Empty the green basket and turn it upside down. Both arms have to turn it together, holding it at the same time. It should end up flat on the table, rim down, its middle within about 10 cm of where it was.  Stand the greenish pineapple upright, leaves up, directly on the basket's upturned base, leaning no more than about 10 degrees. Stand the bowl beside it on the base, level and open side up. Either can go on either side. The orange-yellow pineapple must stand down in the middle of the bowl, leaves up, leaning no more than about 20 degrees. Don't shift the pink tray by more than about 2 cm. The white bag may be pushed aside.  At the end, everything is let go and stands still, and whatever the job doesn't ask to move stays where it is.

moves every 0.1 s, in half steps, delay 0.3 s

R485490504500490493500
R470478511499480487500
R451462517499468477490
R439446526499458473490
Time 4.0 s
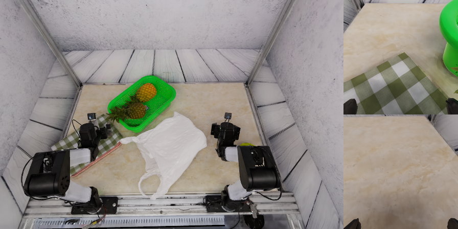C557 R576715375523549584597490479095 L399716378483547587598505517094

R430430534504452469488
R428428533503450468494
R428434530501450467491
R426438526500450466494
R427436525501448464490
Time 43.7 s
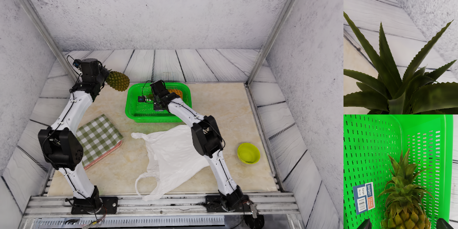C557 R481700416475573563502435576071 L411663426483543589563435544014

R493518514 L480498511500504510490
R485542529 L462496523501508520490
R479562541 L438494537502510533490
R477574547 L424490550505514542490
R485554536 L446478543507514536490
R489534534 L450474543509516540490
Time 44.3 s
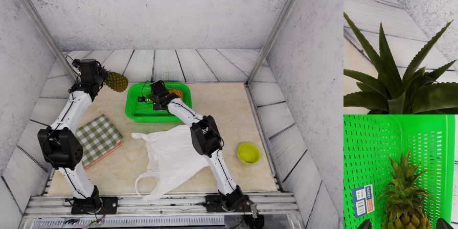C557 R479703418475573563502435576071 L407665427482544588566439544014

R489520534505498503500 L450474548509518543490
R488508531505498503500 L462474544509518536490
R492516526 L451488546508516537490
R494522520 L444496546508516542490
R495520514 L454490541509514536490
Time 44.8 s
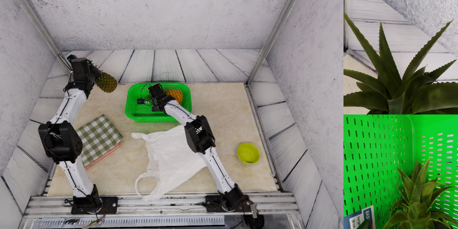C557 R477714423475574563502436577071 L394668434479541589581456539014

R500514517504498498500 L452498545510514538490
R504508522508500496500 L451502546509514540490
R505504525509502497500 L456494545510514538490
R507500539515504496500 L452504545509514540490
R509498550522508493500 L449510542509514540490
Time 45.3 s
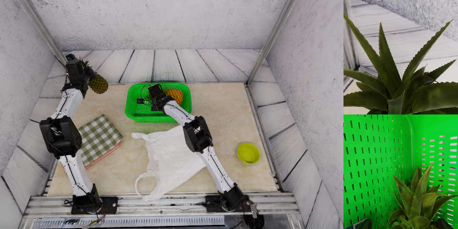C557 R475716426475573564502435576071 L383674440477538590591474534014

R511496551523508494500 L457502541511512537490
R513490551526516494500 L462514537510510534490
R517482549528524495500 L470522533511510530490
R520468545531536497500 L483526527511510522490
R521460536533544501500 L491532520511508515490
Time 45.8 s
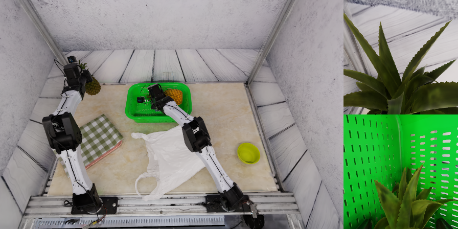C557 R476717431479568570503428570071 L372683446476534591596494528014

R523452526533550508500 L498532513510506510490
R521444515535550517500 L500528510508504506490
R519442508535548524500 L500514510507502505490
R521442505535548527500 L502500508507502505490
R520438502534542528500 L500492507507502505490
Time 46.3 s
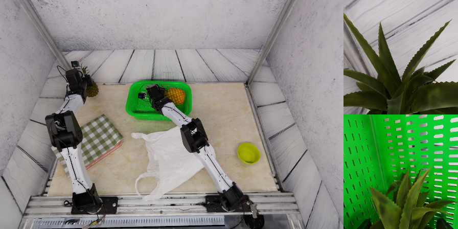C557 R481712436498554584517417554071 L369692449476530592597503525014

R518428503534536528500 L500494507505502503490
R513438502527526521500 L501498506
R508434503520518516500 L501500506
R502444501516512511500 L501502506503502502537
R500448500513508509500 L502504504502502501537
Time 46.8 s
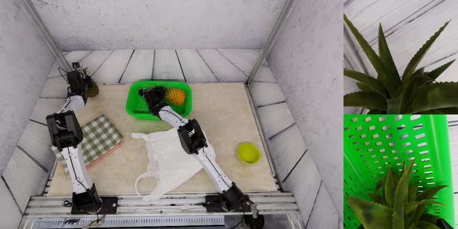C557 R484710435511544589534414538071 L369692450476528593597504524014

R499450502512506508460 L501504503500502500528
R497450501512504508460 L500514500
R499452502511504505460 L506514480
R499466502507502505466 L510512461
R499476502503500502474 L517504434
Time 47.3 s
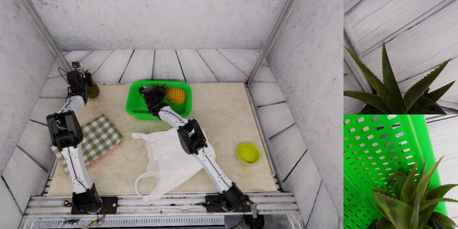C557 R485708435514540590539414532044 L369690451476525594597504524049

R496488502501498503492 L521464417
R494498501499496502493 L521424417512498501500
R495478497501498506494 L522402416513498502500
R494460491503498507494 L523384414513498502500
R494424484505500513494 L519374430512498501500
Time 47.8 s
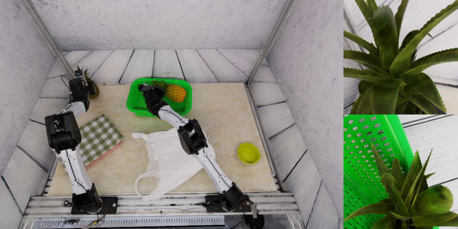C557 R485703435516536592541413527007 L371700440477532592597505523049

R495392479509502518494 L513370450512498501500
R497380476511502522494 L506410470507498500500
R498384474511504522494 L505458479
R503398475511504522494 L505486486
R504438481505504513494 L504488488
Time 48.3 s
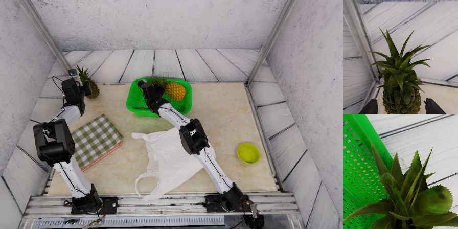C557 R485693434514535593548416525007 L374682428477525594597505523049

R507444486507506515494 L504484488
R509446487507506515494 L502482490
R512438489509506516494 L502478490
R514426487510506517494 L501476491
R512428489510506514494 L499480494
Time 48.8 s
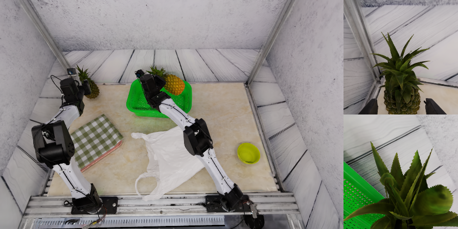C557 R485676431511530595560422518007 L375681427477527593597505523049

R513432492510506514494 L499492497
R512444494509506511494 L500502500
R512456494507506507494 L499506502
R511460495505504506494 L499506502
R511460495505504506494 L499506502
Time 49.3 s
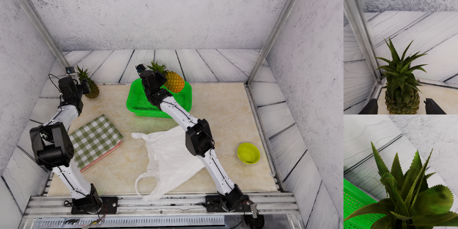C557 R486667430510527596568428513007 L375678426477526594597504523049

R512458496507504507494 L499504502
R512458496508504506494 L499504502
R512458496507504505494 L500504500
R512462496507504505494 L500504500
R511468498505504503494 L500504500
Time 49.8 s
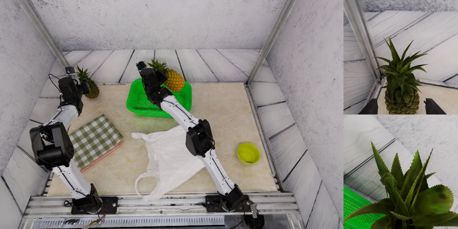C557 R487664429510526596571431511007 L375678426476526594597504523049

R511476498504504501494 L500504500
R511480498 L500504500
R510482500 L500504500
R510482500 L500504500
R508482498 L500504500
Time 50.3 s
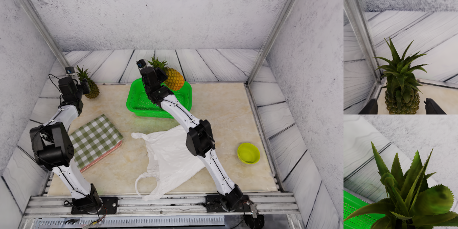C557 R487661429510525596573432510007 L375678426476526594597504523049

R508484498 L500504500
R506484499
R503488499 L500504500
hold
R496504502
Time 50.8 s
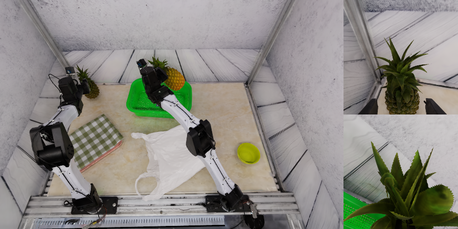C557 R488660429511524596573432508007 L375678426476526594597504523049

R496504502
R498504503
R498506503
R498510503
R496510502
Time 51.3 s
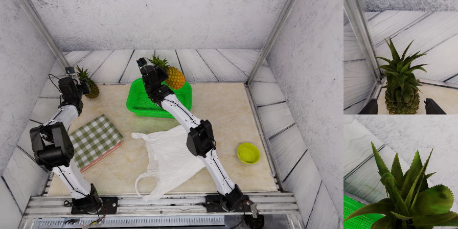C557 R488658428511523597573432507007 L375678426476526594597504523049

R496510502
R496512502
R499510502
R499510502
R499512502
R497512501
R499512502
R499512502
R499512502
R527504504499500504494
R556498510500502510494
R556490507500502510494
R576444509511504520494
R583412507518504527494
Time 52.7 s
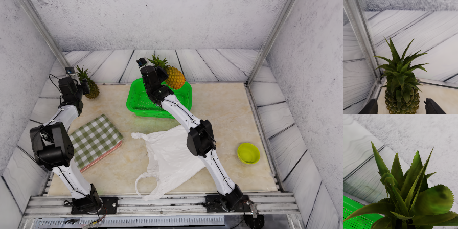C557 R488660429511524596572431508007 L375678426476526594597504523049

R589408501518504530494
R565416501517502524494
R565432504515502525494
R565448504513500524494
R578460503510500524494
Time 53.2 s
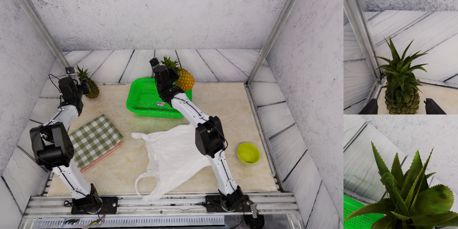C557 R504661431514525596576435506007 L375678426476526594597504523049

R564456503511500520494
R568448503514500522494
R569444502516500526494
R579450501515500527494
R563450500514500522494
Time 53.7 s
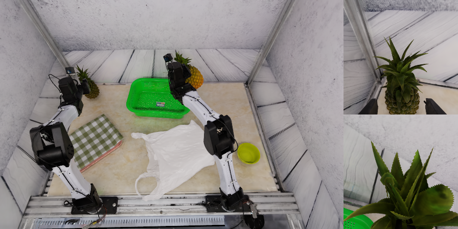C557 R519659434516524596582442501007 L375678426476526594597504523049

R567452502514500522494
R568458501516500523494
R577464502515500525494
R559462499514500522494
R565460501514500522494
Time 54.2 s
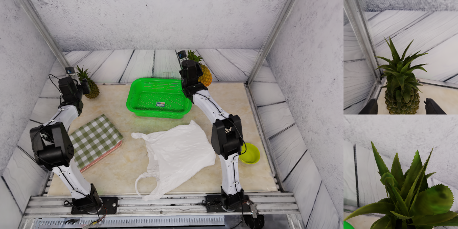C557 R532658435516523596586449497007 L375678426476526594597504523049

R566460500516498523494
R575464501517498524494
R559462499515498520494
R563462500517500521494
R560466501517498521494
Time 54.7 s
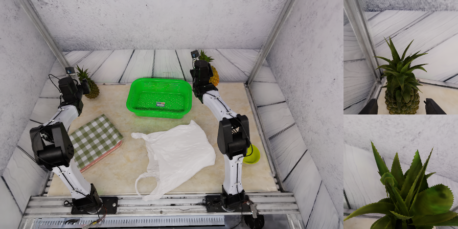C557 R547661437517522596591459494007 L375678426476526594597504523049

R570472500518498523494
R554468499516498519494
R560468501516500519494
R560468501518498520494
R569478502517498521494
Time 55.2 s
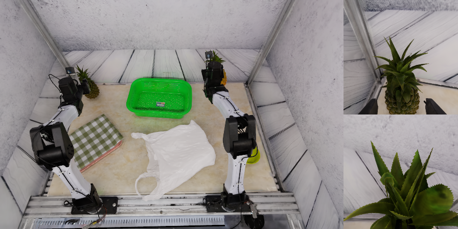C557 R560664439518521596594466490007 L375678426476526594597504523049

R553480500514498519494
R558486504514500519494
R557494505514498519494
R566508510514498519494
R550512508510498517494
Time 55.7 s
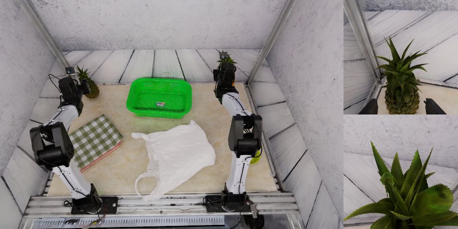C557 R575665440520519596596475485007 L375678426476526594597504523049

R555526512507498517494
R553542515507498517494
R562554516506498519494
R549548514504498515494
R554544513505498518494
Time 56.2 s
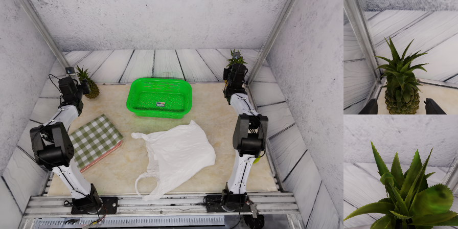C557 R587665440521515597597484481007 L375678426476526594597504523049

R554538513507498517494
R557538515509496518494
R559550514507498517494
R552556512509498516494
R528554512509496511494
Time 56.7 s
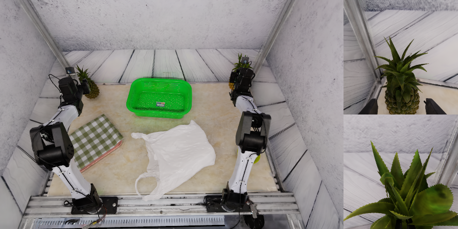C557 R599674442522515596597492479007 L375678426476526594597504523049

R508552510510494510494
R495546507508494506494
R495542504507496505494
R495526504507496505494
R498512503507496505494
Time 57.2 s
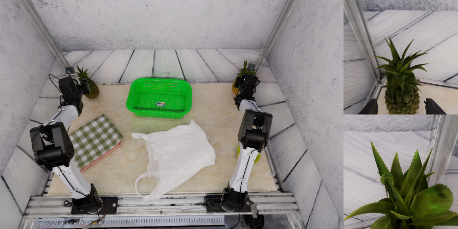C557 R608686443523515596597498477007 L375678426476526594597504523049

R498506503505496503494
R498506503504496505494
R498510503
R498512503
R499512502501498503540
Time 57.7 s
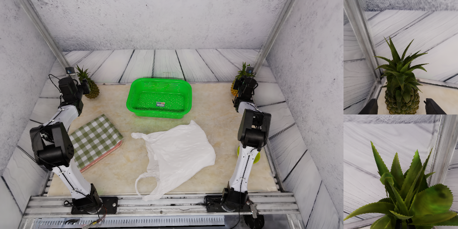C557 R607689443522513597598498478007 L375678426476526594597504523049

R500512500501498503540
R501510498499500502532
R501518498496500502506
R494520469493500503500 L507504500500508507500
R488516440492500502500 L513508502499516512500
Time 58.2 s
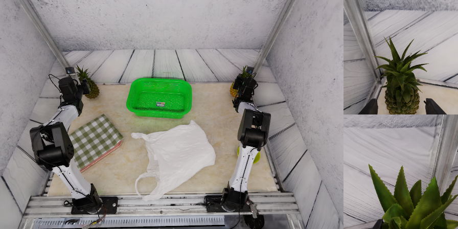C557 R607688444520510597598500480046 L375678426476526594597504523049

R487504438 L516508501500516514500
R482448434508500496500 L522506503500522517500
R477418431516498491500 L524504504501526520500
R471422419517496490500 L528506505501532523500
R477428442516496491500 L519504504502526518500
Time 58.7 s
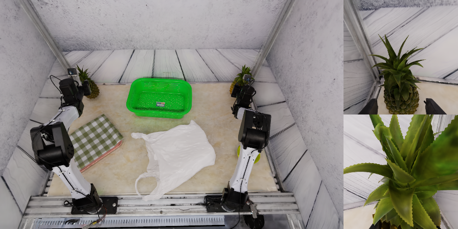C557 R605699435520519596598501480050 L376680426479526594598508519049

R471436475522488479500 L525506503501530523500
R461448500524478468500 L532508503502536528500
R452464510526470459500 L539512503504544532496
R444482517525466454500 L542516502505548535500
R442500521523466453495 L543516501507548536500
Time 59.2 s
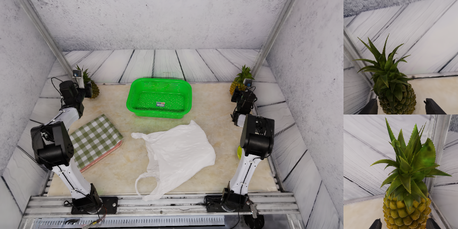C557 R601693425517513598598499483050 L380682427491525596598519504049

R440502519523466450495 L546512500508550537500
R439488518525464449500 L549510500511550540500
R437476517531464448500 L547510499513550538500
R436472514533464450500 L547510499515550537500
R436480512530464450500 L546510498518550537500
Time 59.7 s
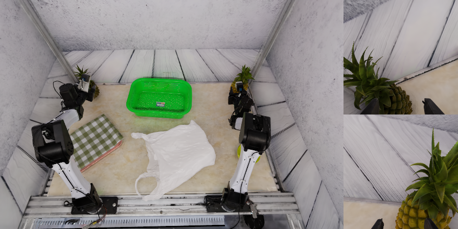C557 R594695428499500600598479501046 L387686428511524597590538480046

R435488506528464449500 L544506499521550536500
R433490505527466451500 L546502500524550536500
R434494500527466451500 L545496502527550535500
R435498499527466451500 L545490502529550535500
R433502498526466452500 L543488501532550534500
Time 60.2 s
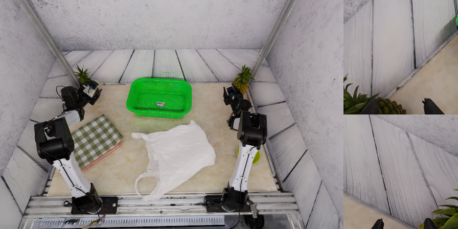C557 R584694431475487596587453517046 L395692428533522592572556460046

R433506495526466452500 L543492498532548534500
R432508492523466453500 L541494497533548533500
R432510489523466453500 L541498497534548531500
R433512488523466453500 L542498495536548529500
R431516487523464453500 L542502495537548528500
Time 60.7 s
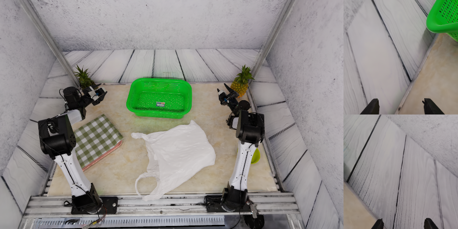C557 R574694431451483585566429524046 L403694428553518583547575453046

R429522483522464454500 L545502492538546526500
R428526481519464455500 L546502493539546525500
R428530477516464455500 L545504492538546522500
R431530477516464455500 L547502491540548520500
R433526473516464455500 L550504491540548520500
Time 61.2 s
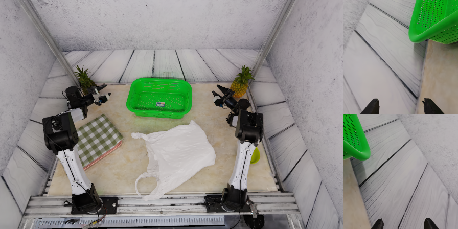C557 R564694428431487571539410521046 L409697429570513571522589461046

R434516472519464455500 L551506489541546518500
R436506470521464456500 L550508488541546518500
R438488469522466457500 L546510486537544516500
R451478476520472468500 L536506486528536512500
R456480486512478479500 L534502490515526506500
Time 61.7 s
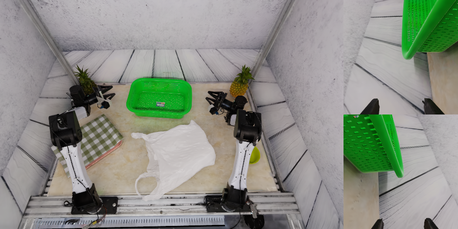C557 R553702423416501554510402518046 L417699429584508554503598481046

R460486491506484487500 L535502492506520502500
R459490496503486492500 L534502497500516500500
R461486497501488496500 L533504498496514499500
R462482498501490496500 L527502499494512498500
R467486499499490497500 L524504500494512498500
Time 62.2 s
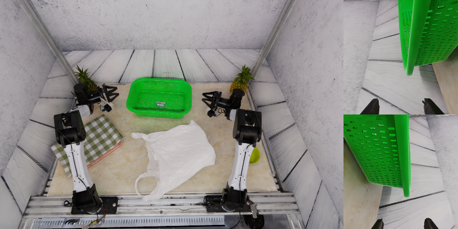C557 R546702420410510543492401508046 L423700428591506542494600499046

R467488499499490497500 L523504499494512498500
R468486500499492497500 L523506499494510498500
R474490499497492498500 L518504495492510497500
R478494497496494499500 L512502496492508497500
R482492497496496499500 L508502496492506497500
